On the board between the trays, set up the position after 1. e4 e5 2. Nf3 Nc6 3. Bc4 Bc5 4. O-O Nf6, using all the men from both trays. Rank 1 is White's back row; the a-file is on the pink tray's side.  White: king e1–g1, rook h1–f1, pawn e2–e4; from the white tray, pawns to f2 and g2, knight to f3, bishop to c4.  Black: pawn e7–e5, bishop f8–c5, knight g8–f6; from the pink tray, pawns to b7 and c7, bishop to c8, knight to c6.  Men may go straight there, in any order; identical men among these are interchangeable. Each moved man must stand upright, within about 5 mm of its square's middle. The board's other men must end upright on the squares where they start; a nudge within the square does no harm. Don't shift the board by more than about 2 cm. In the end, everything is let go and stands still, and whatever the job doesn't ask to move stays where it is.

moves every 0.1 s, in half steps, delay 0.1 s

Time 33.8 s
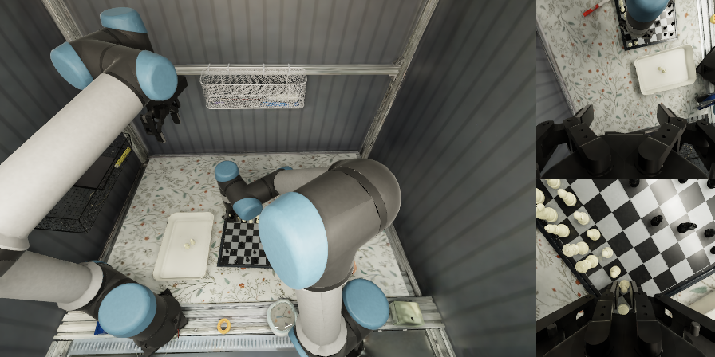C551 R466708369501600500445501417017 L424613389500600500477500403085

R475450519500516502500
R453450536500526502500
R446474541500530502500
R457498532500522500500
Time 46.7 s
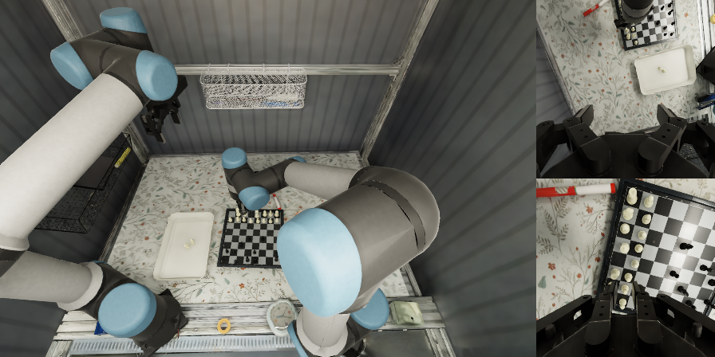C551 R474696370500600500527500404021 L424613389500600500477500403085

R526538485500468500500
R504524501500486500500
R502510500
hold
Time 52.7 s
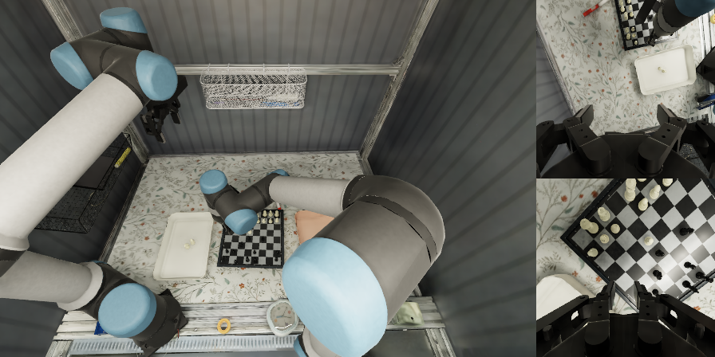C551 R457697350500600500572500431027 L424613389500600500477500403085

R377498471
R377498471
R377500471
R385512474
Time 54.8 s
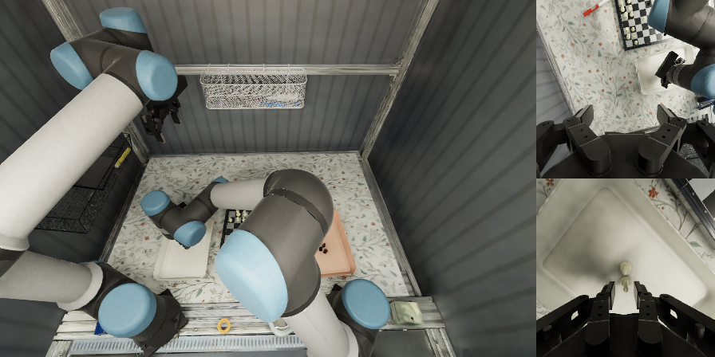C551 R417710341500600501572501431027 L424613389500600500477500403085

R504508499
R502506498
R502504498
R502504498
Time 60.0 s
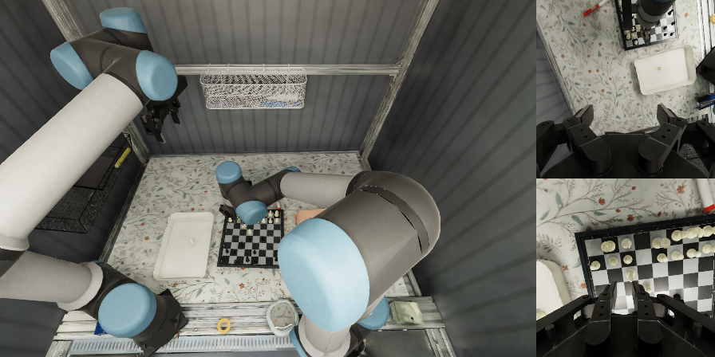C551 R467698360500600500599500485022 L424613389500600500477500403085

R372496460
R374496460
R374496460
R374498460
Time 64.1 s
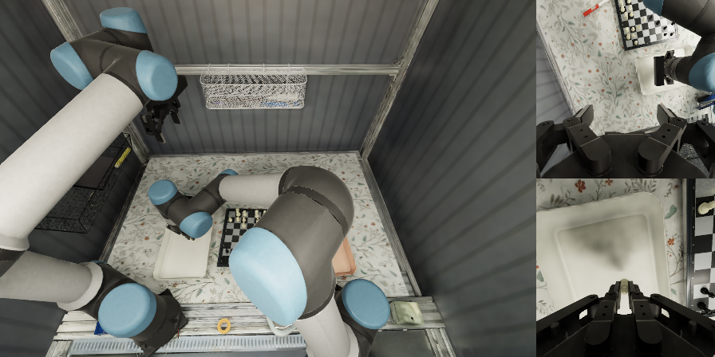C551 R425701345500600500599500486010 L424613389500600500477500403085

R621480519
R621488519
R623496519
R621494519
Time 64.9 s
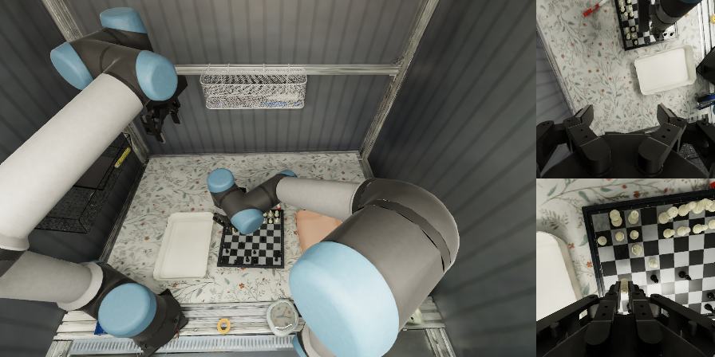C551 R468697351500600500599500486010 L424613389500600500477500403085

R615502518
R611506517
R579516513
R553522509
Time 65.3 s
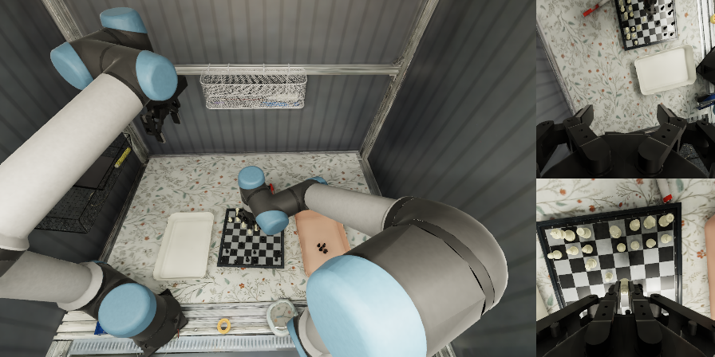C551 R488698354500600500599500486010 L424613389500600500477500403085

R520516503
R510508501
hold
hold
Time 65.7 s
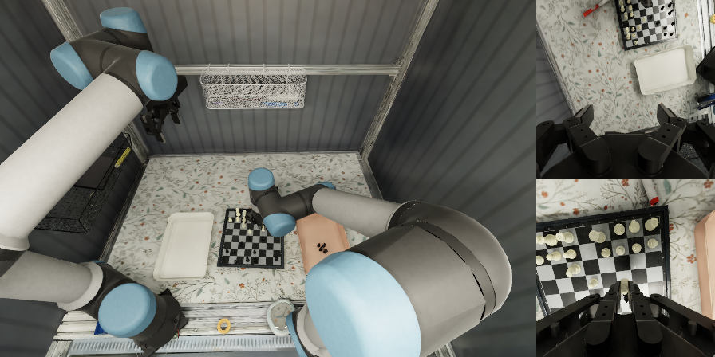C551 R493700354500600500599500485010 L424613389500600500477500403085

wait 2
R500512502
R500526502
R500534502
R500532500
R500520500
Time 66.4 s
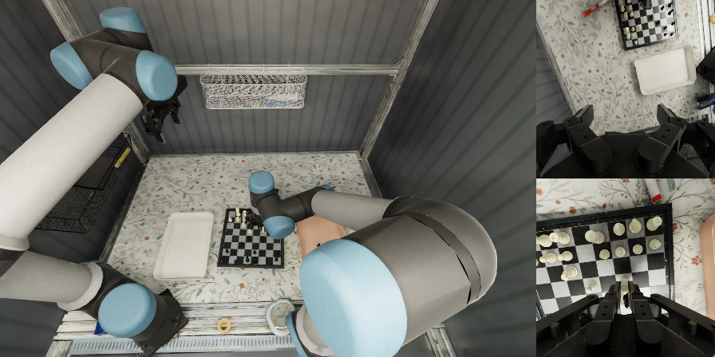C551 R493704355499600500599501485010 L424613389500600500477500403085

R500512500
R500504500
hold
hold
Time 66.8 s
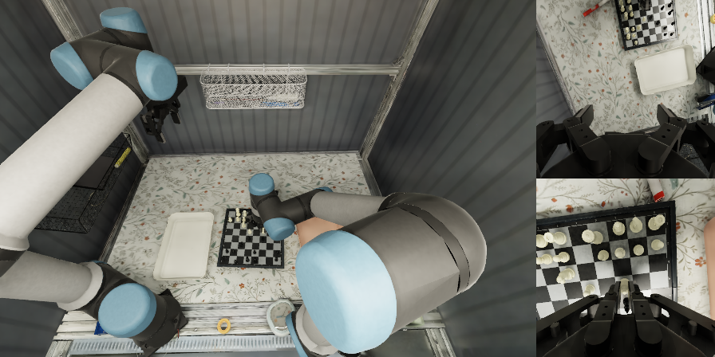C551 R492706355499600500599501485010 L424613389500600500477500403085

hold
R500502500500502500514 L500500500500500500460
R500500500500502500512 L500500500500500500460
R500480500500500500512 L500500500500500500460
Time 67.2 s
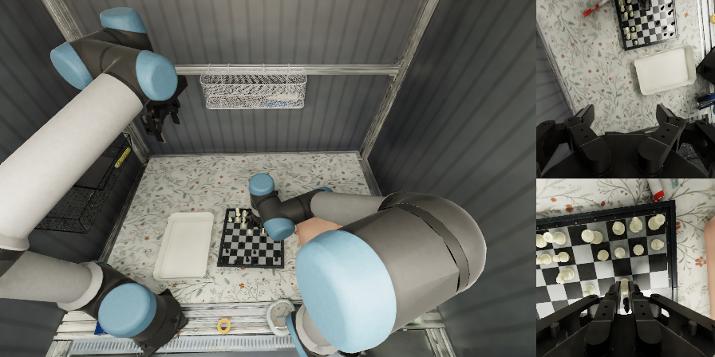C551 R493707355499600500599501485014 L424613389500600500477500403076

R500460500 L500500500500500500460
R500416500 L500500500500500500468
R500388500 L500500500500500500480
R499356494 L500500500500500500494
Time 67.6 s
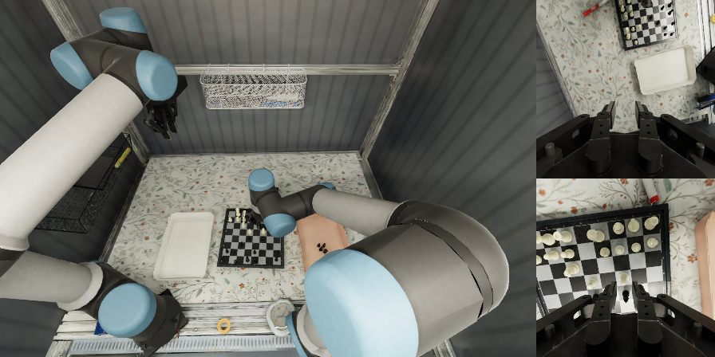C551 R493698354500600499599500485022 L424613389500600500477500403025

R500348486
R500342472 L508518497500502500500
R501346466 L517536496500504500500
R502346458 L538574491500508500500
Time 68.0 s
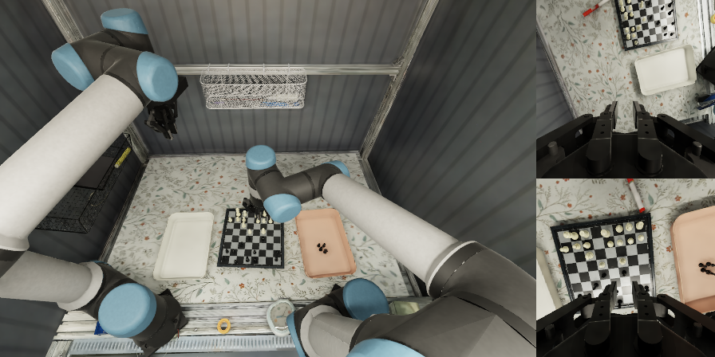C551 R493672351500600499599500485022 L425614389500600500476500403022

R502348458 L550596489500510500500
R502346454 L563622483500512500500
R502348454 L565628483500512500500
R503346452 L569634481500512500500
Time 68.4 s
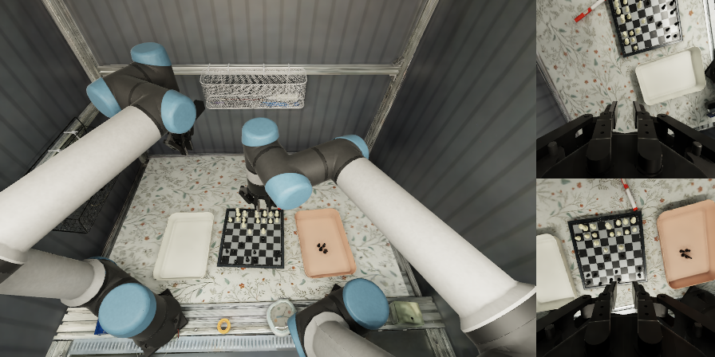C551 R494646343500600499599500485022 L433632387500600499470500404022

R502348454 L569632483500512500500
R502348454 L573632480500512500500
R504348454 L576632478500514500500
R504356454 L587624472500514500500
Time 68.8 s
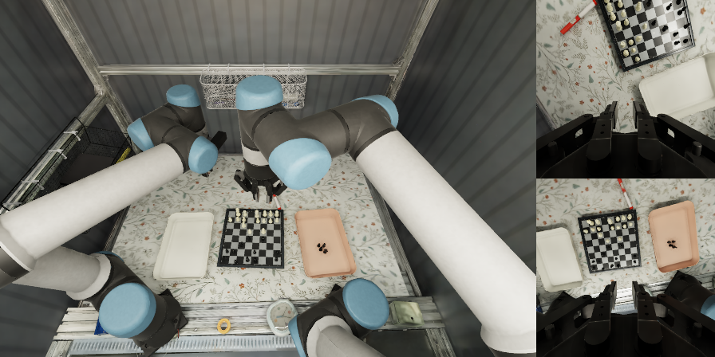C551 R495622336500600499599500485022 L444653384501600500464500407022

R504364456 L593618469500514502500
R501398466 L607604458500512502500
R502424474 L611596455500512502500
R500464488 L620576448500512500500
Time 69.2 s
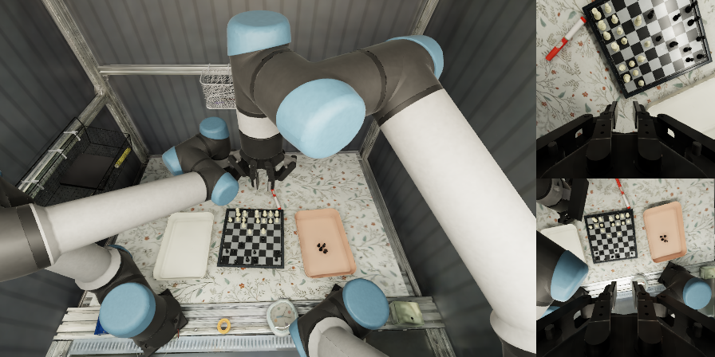C551 R496598328500600500599500485022 L464676378500600500456500410022

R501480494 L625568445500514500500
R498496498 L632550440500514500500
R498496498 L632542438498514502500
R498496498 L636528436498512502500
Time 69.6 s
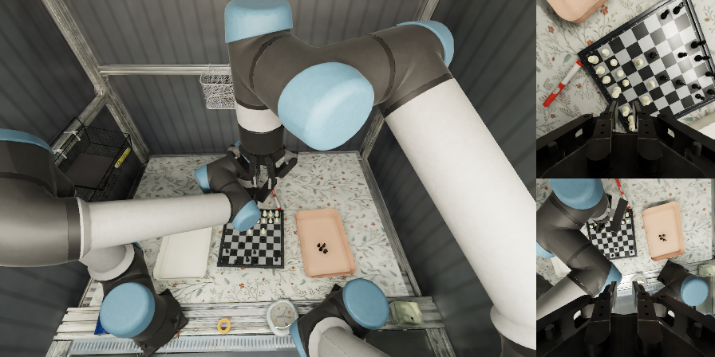C551 R496595327500600500599500485022 L486686368500600500448500414022

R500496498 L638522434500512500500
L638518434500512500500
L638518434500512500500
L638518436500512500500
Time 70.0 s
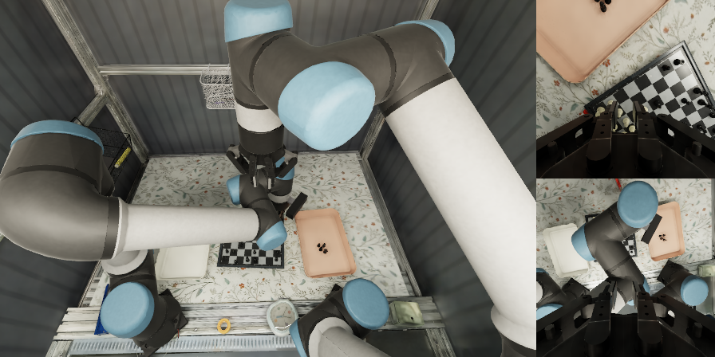C551 R496594327499600500599501485022 L511690356500600500442500419022

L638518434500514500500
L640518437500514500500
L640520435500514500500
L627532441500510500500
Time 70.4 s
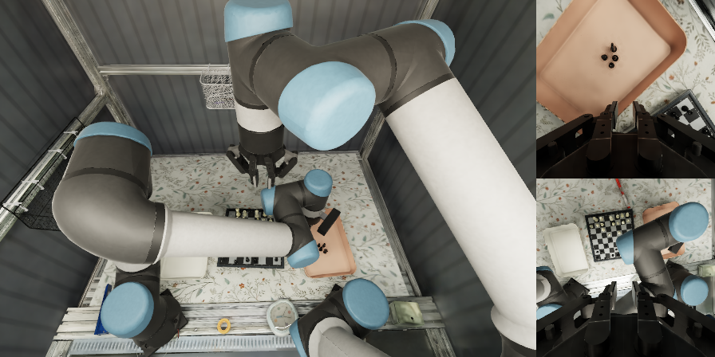C551 R496594327499600500599501485022 L535694345500600499435500424022

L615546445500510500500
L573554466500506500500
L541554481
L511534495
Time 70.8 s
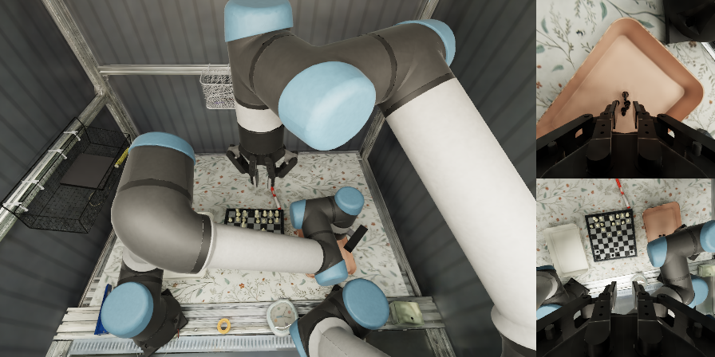C551 R496594327499600500599501485022 L553701336500600500431500427022

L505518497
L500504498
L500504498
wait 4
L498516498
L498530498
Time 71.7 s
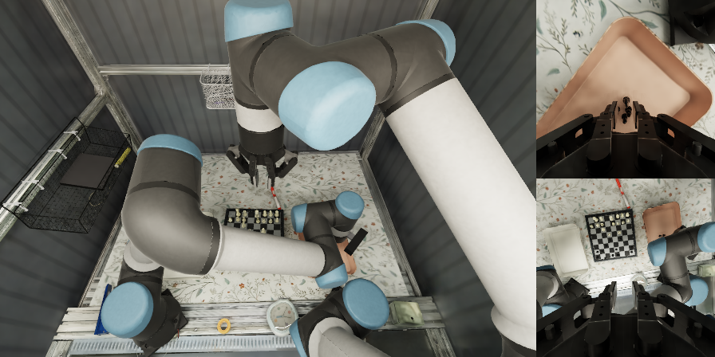C551 R496594327499600500599501485022 L554704336500600500431500427022

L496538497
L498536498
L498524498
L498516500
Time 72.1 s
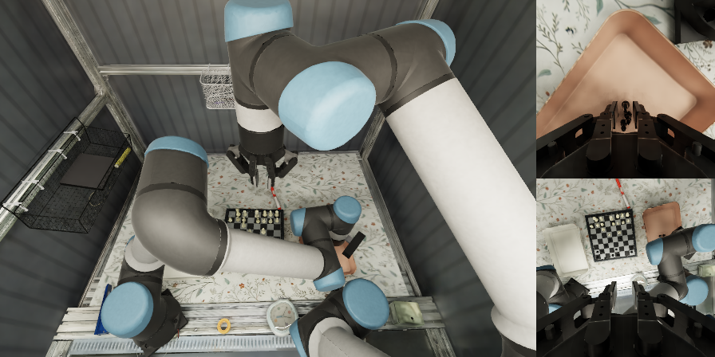C551 R496594327499600500599501485022 L554710335500600500431500427022

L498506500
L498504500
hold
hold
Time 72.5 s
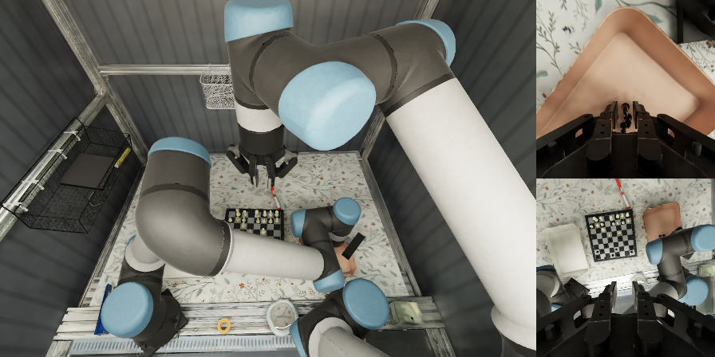C551 R496594327499600500599501485022 L554711335500600500431500427022

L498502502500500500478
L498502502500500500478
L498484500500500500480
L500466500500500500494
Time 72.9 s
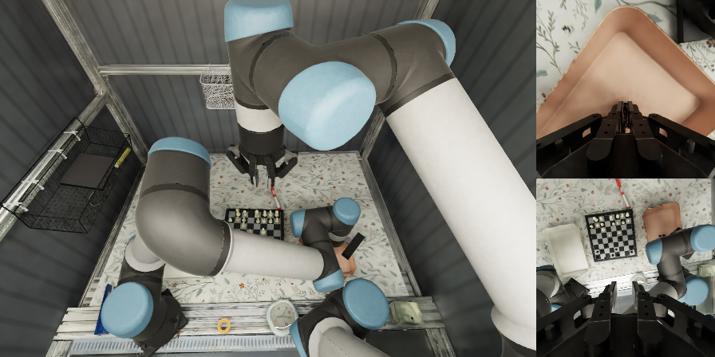C551 R496594327499600500599501485022 L554711335500600500431500427006

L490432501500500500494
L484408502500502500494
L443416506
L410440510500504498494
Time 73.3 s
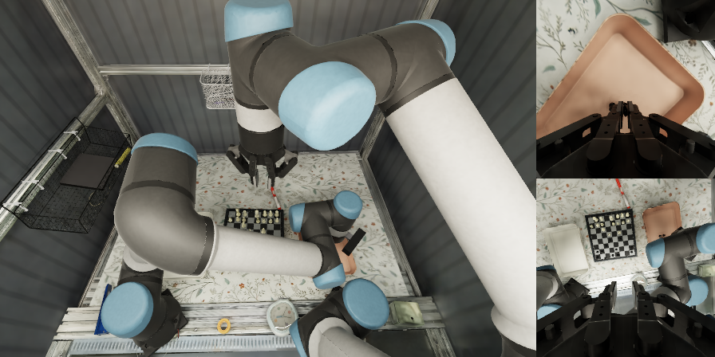C551 R496594327499600500599501485022 L551701335499600499431499428006

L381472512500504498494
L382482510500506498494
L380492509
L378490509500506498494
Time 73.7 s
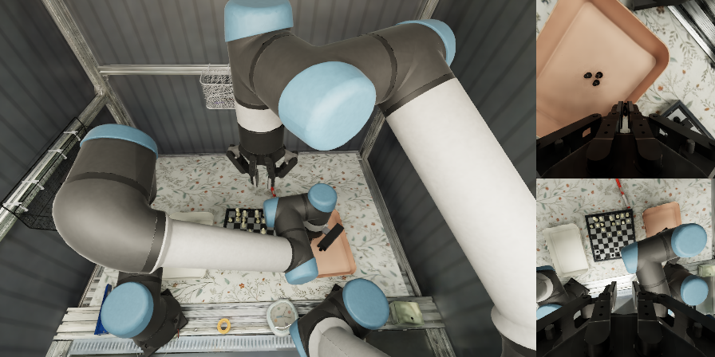C551 R496594327499600500599501485022 L533697337499600499429499430006

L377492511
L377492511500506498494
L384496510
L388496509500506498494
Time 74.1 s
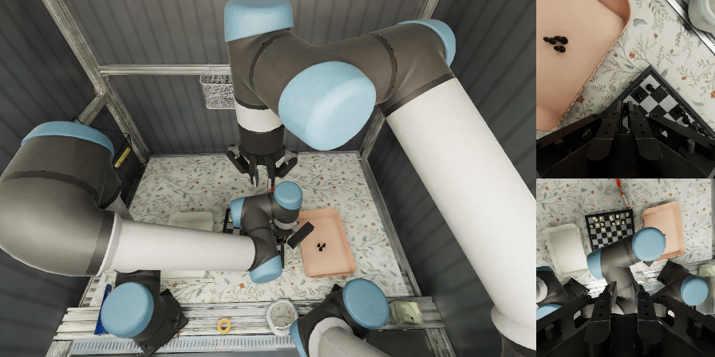C551 R496594327499600500599501485022 L508696338499600499427499432006

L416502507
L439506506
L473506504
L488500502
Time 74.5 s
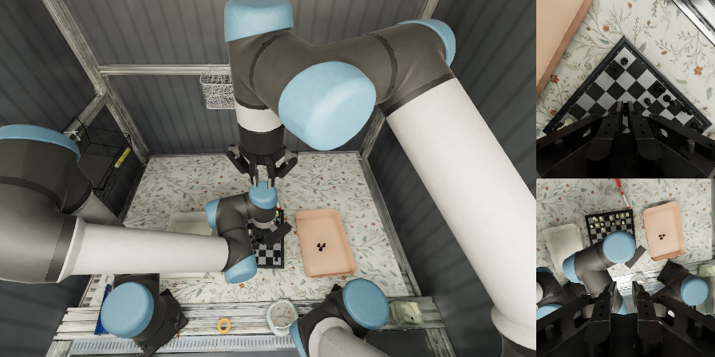C551 R496594327499600500599501485022 L494698339499600499425499434006

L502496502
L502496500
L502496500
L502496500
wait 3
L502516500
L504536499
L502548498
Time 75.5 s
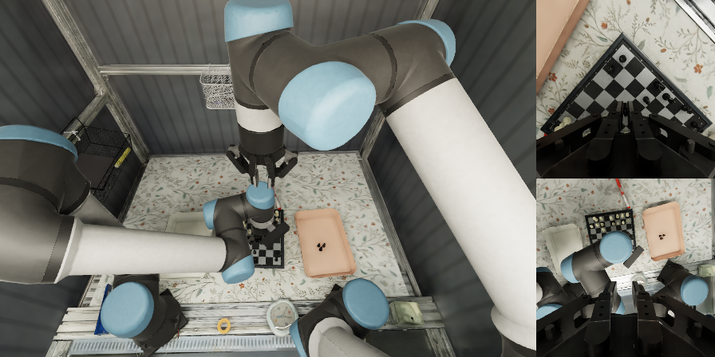C551 R496594327499600500599501485022 L493699339500600499425500434006

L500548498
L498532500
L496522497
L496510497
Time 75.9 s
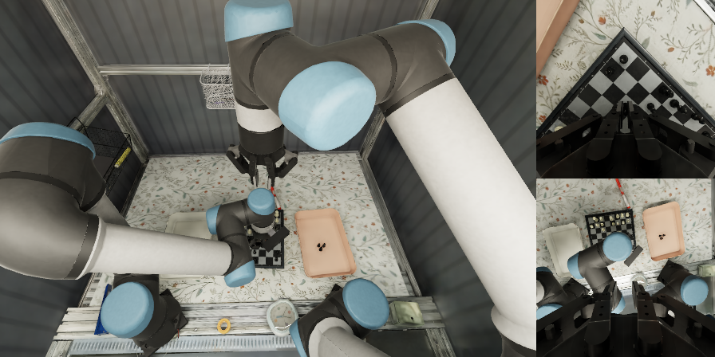C551 R496594327499600500599501485022 L494706339500600500425500434006

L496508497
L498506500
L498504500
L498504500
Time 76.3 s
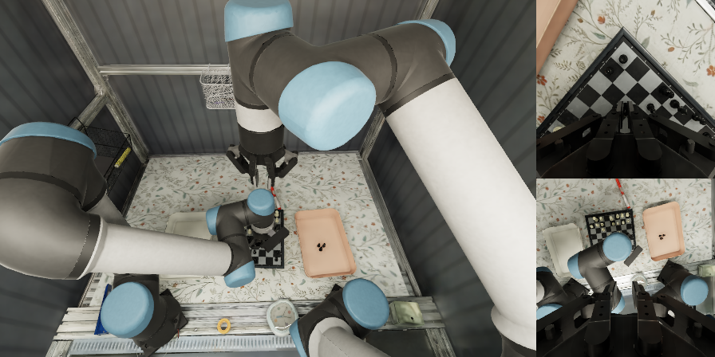C551 R496594327499600500599501485022 L494706339500600500425500434006

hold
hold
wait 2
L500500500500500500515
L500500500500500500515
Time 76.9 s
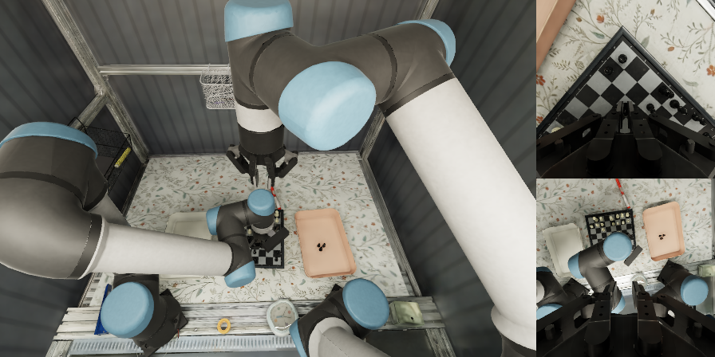C551 R496594327499600500599501485022 L494707339500600499425499434006

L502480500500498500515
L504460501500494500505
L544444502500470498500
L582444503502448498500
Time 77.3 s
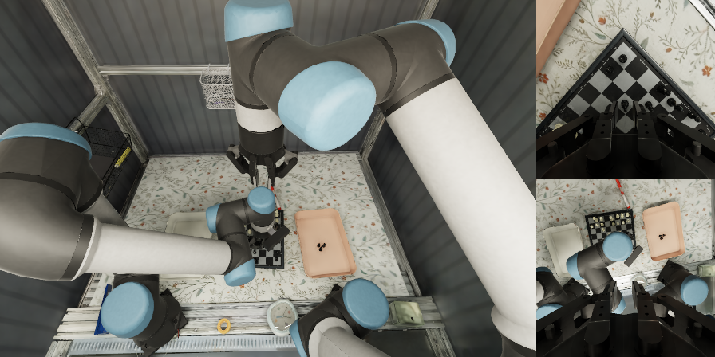C551 R496594327499600500599501485022 L494703339499600499427499431021

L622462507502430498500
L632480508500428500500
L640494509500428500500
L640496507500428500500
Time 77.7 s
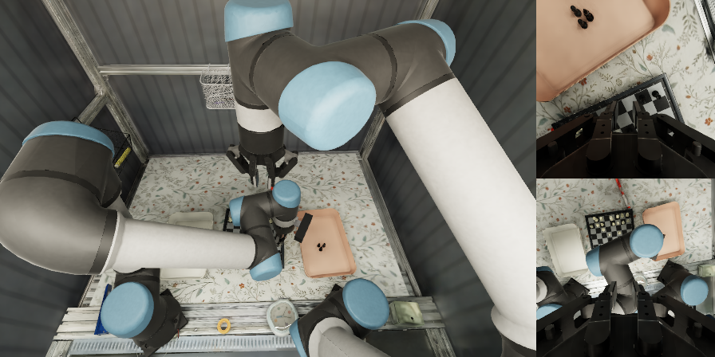C551 R496594327499600500599501485022 L514697341500600500460500408021

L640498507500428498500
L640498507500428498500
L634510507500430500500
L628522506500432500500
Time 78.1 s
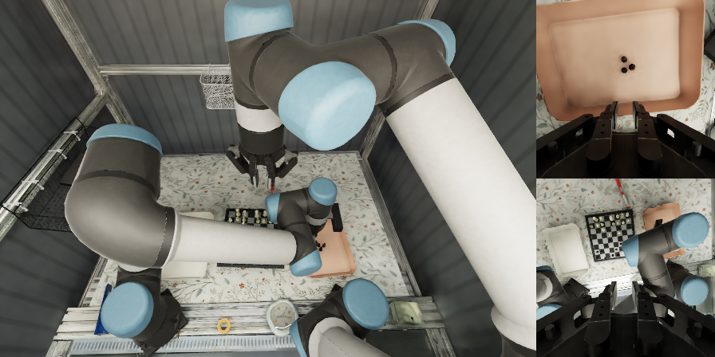C551 R496594327499600500599501485022 L539697342500600500504500400021

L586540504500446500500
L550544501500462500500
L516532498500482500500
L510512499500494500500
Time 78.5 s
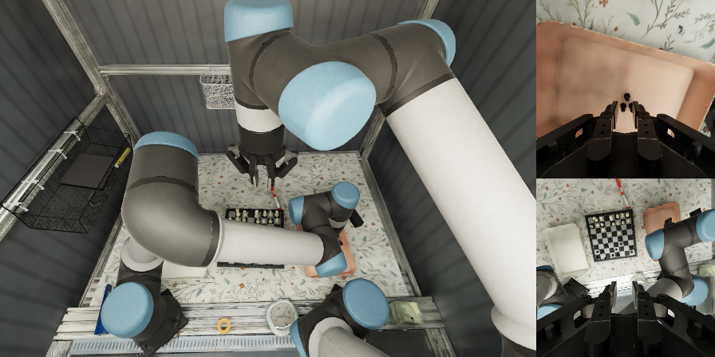C551 R496594327499600500599501485022 L552704343500600500535500406021

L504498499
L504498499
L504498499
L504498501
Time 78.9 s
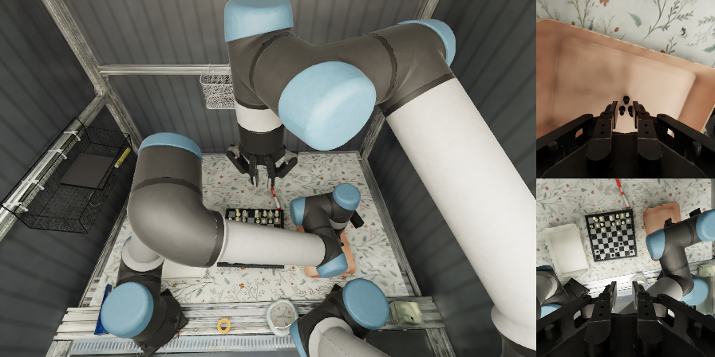C551 R496594327499600500599501485022 L553705343500600500536500407021

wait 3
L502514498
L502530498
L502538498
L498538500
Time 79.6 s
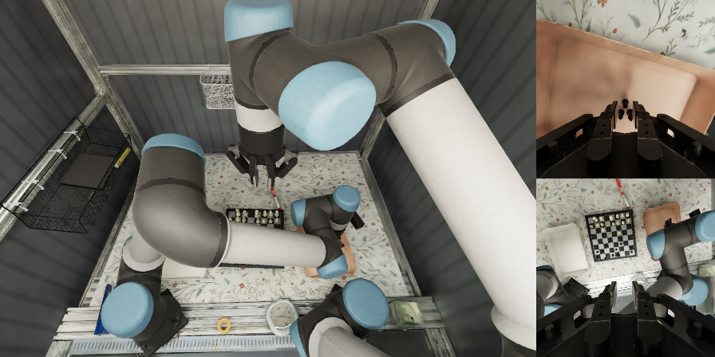C551 R496594327499600500599501485022 L554707343500600500536500407021

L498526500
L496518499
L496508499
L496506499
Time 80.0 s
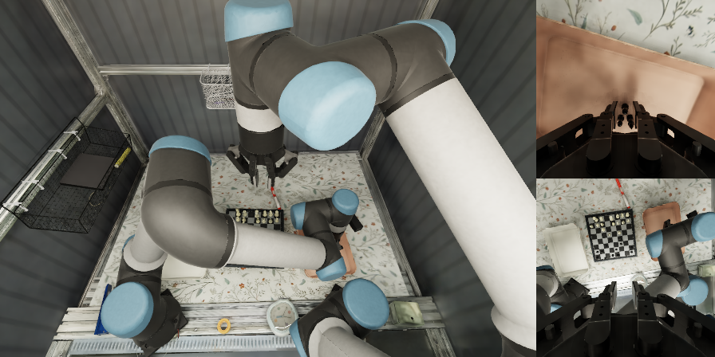C551 R496594327499600500599501485022 L554711343500600500536500407021

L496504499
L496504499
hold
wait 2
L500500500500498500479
